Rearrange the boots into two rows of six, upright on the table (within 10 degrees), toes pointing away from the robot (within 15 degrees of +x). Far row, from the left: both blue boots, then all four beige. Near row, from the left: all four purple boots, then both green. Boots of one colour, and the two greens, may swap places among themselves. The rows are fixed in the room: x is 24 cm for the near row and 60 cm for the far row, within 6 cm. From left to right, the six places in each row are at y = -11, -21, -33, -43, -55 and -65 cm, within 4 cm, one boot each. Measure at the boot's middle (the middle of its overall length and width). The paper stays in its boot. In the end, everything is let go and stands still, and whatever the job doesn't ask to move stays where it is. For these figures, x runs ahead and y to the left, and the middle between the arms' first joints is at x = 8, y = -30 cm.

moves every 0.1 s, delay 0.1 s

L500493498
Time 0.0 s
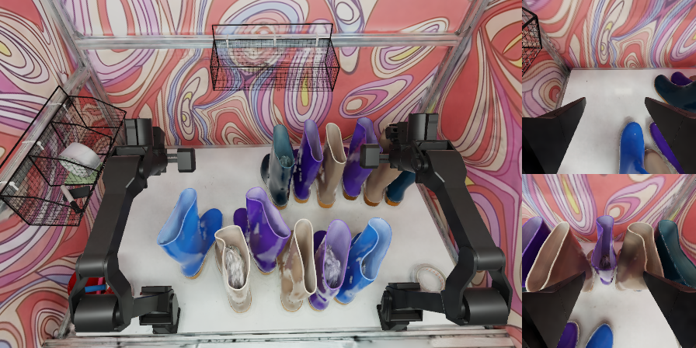C549 R585643397496564577600501504086 L435648392502562578600499498086

L501486496
L506482483498501500483
L510485472496502501483
L518486454493504502495
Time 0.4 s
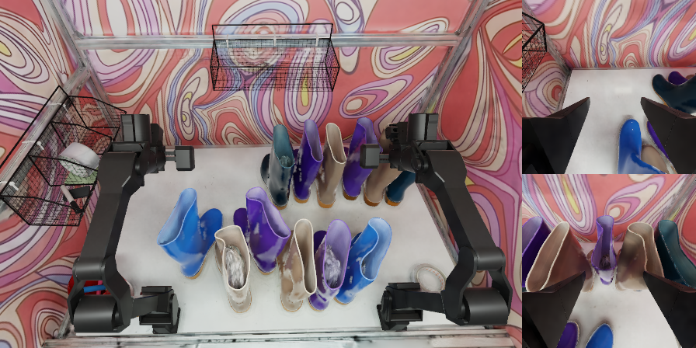C549 R585643397496564577600501504086 L436643388502564577600500497069

L523487442491506502505
L526491436491509502500
L526496436491511502500
L523505448492511502500
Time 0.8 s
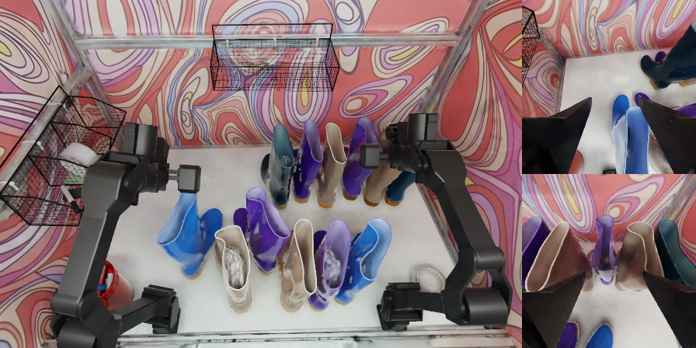C549 R585643397496564577600501504086 L445639365507573568599502487069

L519511459494510501500
L512514476496507500500
L508513486498505500500
L503507495
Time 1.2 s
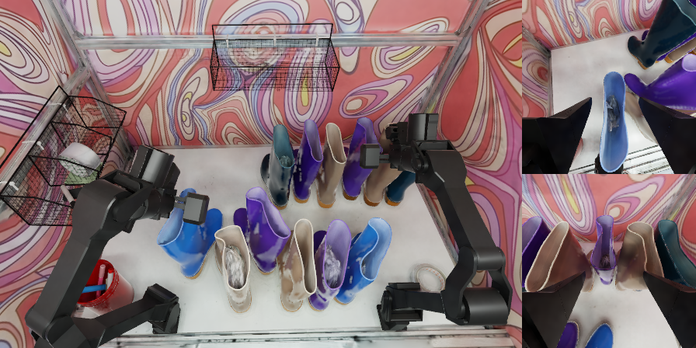C549 R585643397497564577600501504086 L451643350514578561597502475069

L502502499
hold
hold
hold
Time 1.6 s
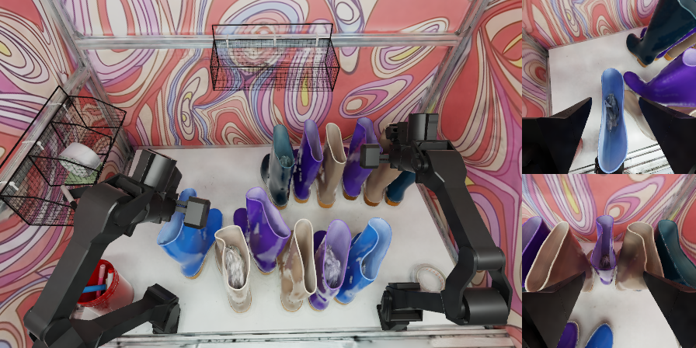C549 R585643397497564577600501504086 L451644349514578560596502474069

L500504501
L500508502500499500500
L501514503
L501517504
L500519504
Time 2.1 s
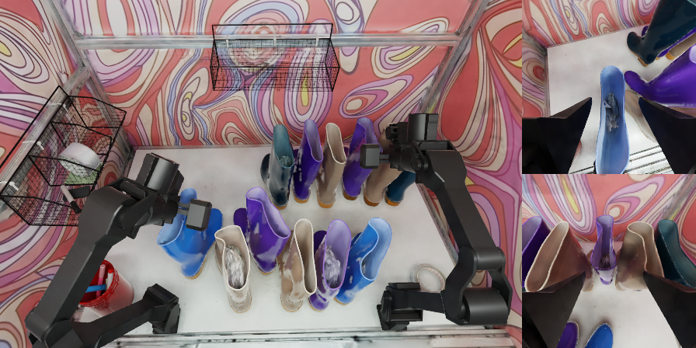C549 R585643397497564577600501504086 L452647350514578560597502474069

L501520504
L501516503
L500511503
L500505502500500500460
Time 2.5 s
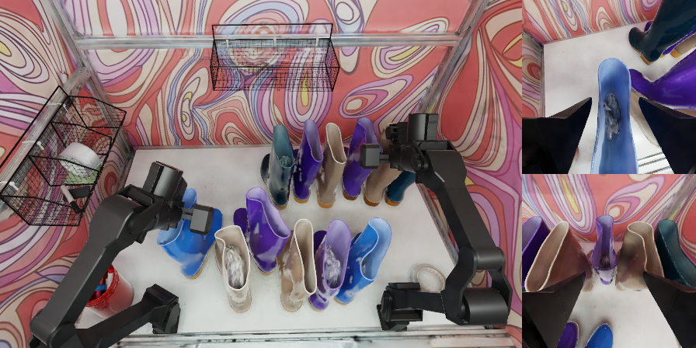C549 R585643397497564577600501504086 L452654352514578560597502475069

L501502500500500500460
L500500500500500500460
L500500500500500500460
L500500500500500500460
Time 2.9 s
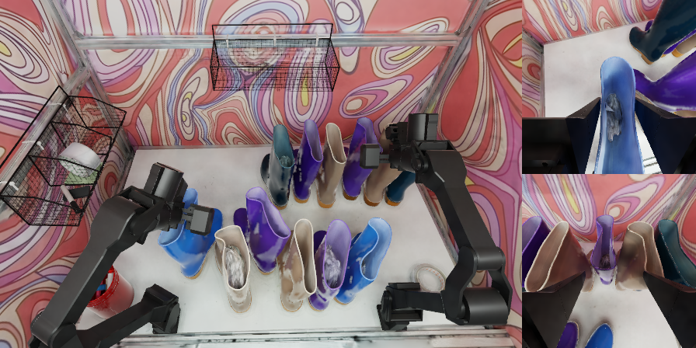C549 R585643397497564576600501504086 L451656352513578561597503475043

L501500500500500500460
L500496500
L500491500
L500488500
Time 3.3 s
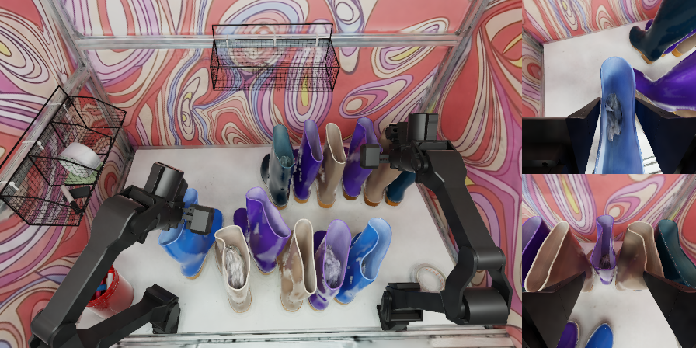C549 R585643397497564576600501504086 L452655352513579560597503475043

L500486500
L500491501
L500496501
hold
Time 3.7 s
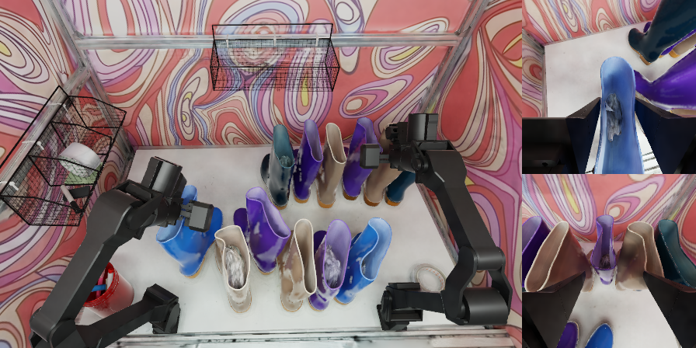C549 R585643397497564576600501504086 L452652352514579560597503475043

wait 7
L500497503
L501494507500499499490
L501490516500497499490
L502487523500496500490
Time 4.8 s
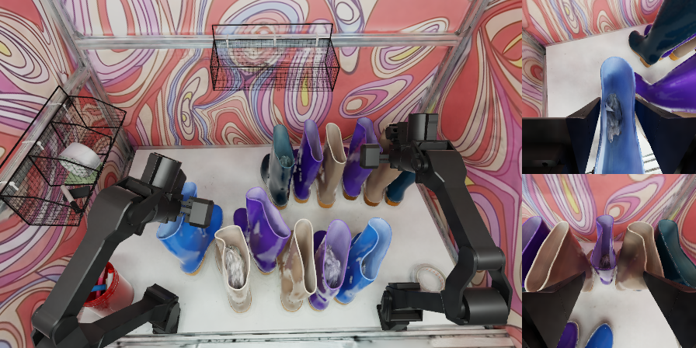C549 R585643397497564576600501504086 L452650354513579560597502476043

L502486535500495500490
L503485544501494499490
L504489553500493499490
L506492559500494500490
